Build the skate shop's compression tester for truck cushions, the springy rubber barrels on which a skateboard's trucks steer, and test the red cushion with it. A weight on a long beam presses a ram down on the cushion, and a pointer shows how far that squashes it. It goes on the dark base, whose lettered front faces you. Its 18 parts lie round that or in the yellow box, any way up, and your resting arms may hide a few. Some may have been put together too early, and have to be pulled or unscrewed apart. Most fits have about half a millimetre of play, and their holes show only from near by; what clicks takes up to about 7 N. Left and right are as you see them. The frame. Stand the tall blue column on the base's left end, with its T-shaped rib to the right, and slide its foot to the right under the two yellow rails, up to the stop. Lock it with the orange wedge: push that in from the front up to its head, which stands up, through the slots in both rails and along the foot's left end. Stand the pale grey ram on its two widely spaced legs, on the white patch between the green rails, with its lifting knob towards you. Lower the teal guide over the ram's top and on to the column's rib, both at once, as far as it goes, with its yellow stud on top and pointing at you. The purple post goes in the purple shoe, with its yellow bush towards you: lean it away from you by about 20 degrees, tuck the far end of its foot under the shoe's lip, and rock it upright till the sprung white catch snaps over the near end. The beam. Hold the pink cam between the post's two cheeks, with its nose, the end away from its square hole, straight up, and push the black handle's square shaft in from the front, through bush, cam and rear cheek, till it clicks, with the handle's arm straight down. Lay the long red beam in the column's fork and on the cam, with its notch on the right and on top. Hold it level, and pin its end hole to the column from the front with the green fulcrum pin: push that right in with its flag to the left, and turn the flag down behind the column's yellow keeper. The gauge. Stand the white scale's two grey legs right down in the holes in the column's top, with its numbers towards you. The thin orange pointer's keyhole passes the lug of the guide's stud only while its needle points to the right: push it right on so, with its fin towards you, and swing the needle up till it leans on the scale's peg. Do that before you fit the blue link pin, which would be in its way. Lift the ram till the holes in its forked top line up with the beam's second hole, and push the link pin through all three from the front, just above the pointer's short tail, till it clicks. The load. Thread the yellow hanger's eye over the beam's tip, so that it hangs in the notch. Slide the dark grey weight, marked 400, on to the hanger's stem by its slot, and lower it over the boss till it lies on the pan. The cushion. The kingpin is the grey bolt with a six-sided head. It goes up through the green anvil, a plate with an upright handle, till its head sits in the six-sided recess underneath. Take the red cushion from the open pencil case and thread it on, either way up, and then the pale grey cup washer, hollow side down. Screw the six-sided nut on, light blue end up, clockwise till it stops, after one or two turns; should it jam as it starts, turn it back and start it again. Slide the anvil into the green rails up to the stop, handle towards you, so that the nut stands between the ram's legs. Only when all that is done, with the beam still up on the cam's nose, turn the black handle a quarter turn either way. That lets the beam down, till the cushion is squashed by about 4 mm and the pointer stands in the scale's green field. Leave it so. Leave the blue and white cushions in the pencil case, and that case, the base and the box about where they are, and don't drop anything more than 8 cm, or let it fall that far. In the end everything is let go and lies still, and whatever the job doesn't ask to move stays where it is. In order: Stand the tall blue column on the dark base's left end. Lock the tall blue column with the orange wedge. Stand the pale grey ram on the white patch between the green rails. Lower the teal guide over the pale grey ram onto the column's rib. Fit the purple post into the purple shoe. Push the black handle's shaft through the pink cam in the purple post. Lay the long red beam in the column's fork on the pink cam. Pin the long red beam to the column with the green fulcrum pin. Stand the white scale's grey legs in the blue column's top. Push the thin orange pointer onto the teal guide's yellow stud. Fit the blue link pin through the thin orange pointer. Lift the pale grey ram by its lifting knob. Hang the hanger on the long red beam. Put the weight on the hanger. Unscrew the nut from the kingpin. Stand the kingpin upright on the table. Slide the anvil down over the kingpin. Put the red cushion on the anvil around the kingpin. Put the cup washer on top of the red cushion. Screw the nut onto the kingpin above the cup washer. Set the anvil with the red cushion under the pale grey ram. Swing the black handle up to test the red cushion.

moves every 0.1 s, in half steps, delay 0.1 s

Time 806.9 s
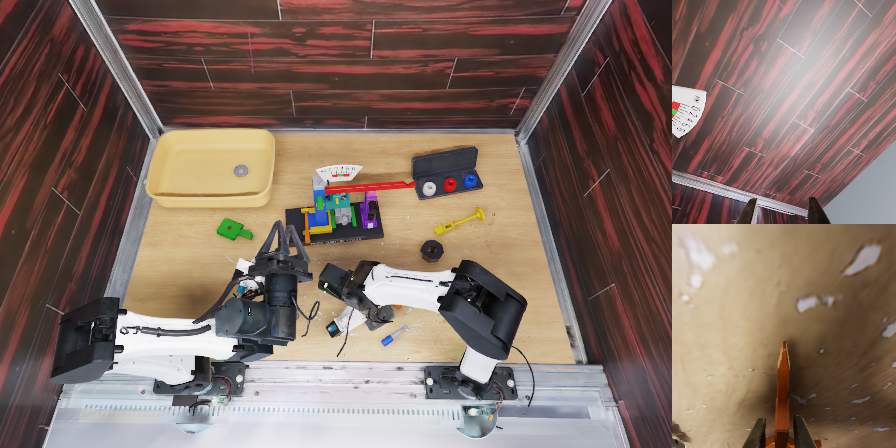C562 R521746320522596515454497588015 L473663336503488599443418492028

R501500499500500500495
R501500499500500500495
R501500499500500500495
R501500499500500500495
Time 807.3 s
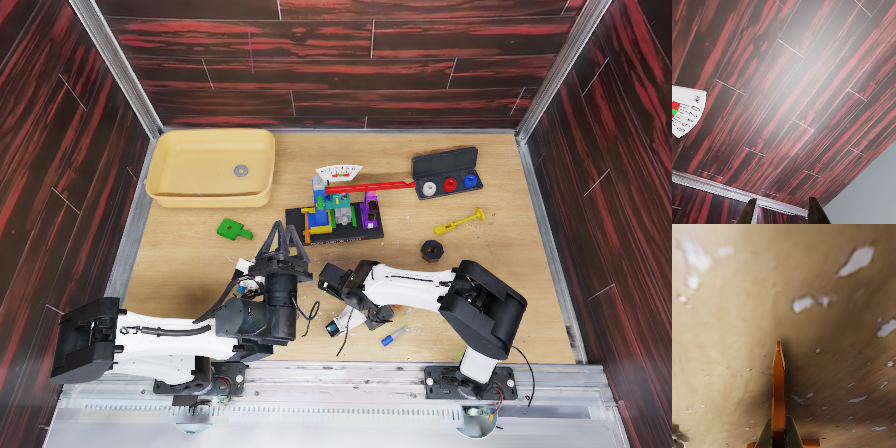C562 R520746321521596515454496588006 L473663336503488599443418492028

hold
R501474499 L498498521499498514500
R501448499500500500507 L494496544499498528500
R500432503503506506500 L492492562498498540500
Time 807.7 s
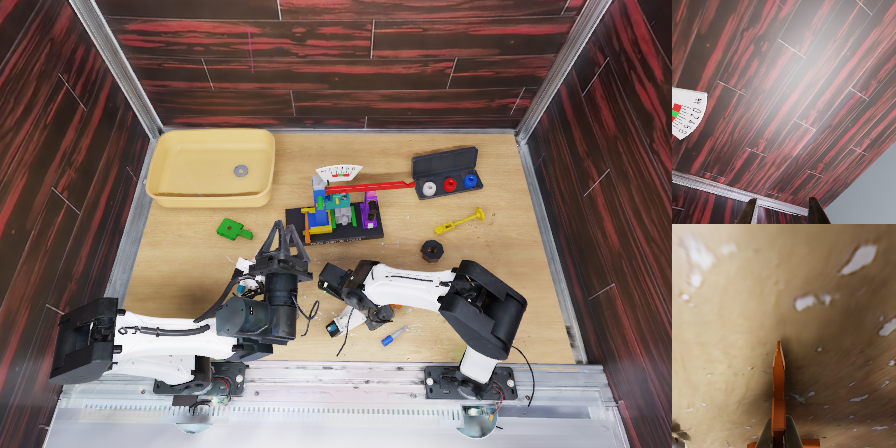C562 R521745320522596515454497588005 L473663337502488599446416491028

R500424506507512510500 L500490568497500544500
R502438509511524515500 L511496568495502551500
R504452513515534519500 L514502569495504554500
R502462517516542523500 L511502568494504552500
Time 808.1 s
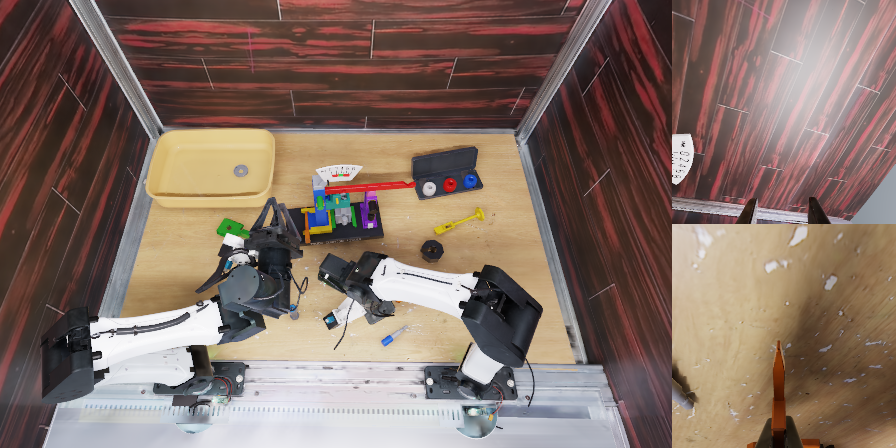C562 R519736322517597518459491591006 L469661348500489599464407490028

R498464521520546528500 L510498567494504552500
R496468522521546529500 L510496567493502555500
R493470525521546532500 L508494568495502554500
R493474525521548532500 L504494570495502554500
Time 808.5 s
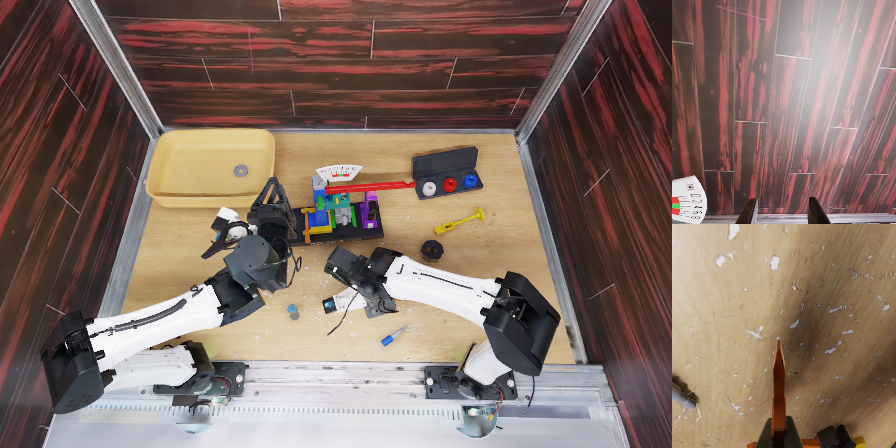C562 R520731324510597523479480596006 L469660359502492600488401492028

R490472528521548535500 L503492571495500554500
R490474528521548538500 L501488569498500554500
R489472529521548538500 L501488569498500554500
R487472531520548539500 L502490547500500538500
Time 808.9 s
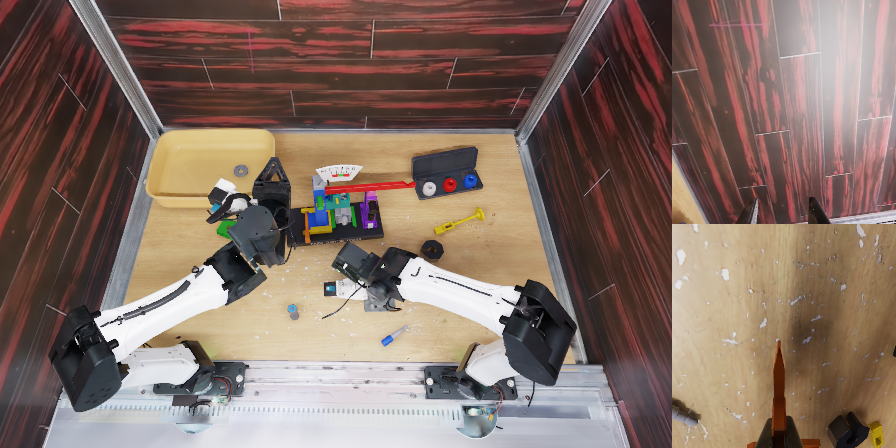C562 R519727327503596529500471596006 L468660369502495600510401495028

R486472532521548540500 L503490524500502524500
R486472532520548542500 L505490509501502510500
R486470532520546542500 L500488506
R484468533519546545500 L497484506
